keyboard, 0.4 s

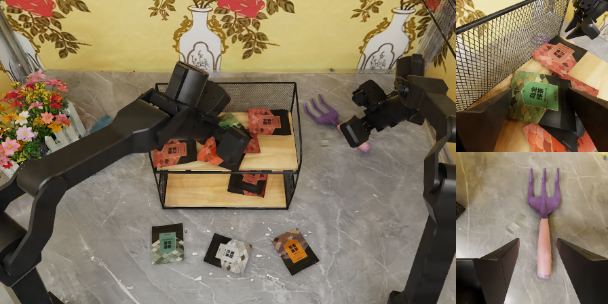R 325 743 604, -32 87 38, 80 3 61, 50. L -1 624 501, 54 68 50, 71 -5 -71, 74. Camera 812, 1 82 58, 100 -1 0

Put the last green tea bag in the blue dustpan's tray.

L> d1 f1 s1 i1 l1 x27
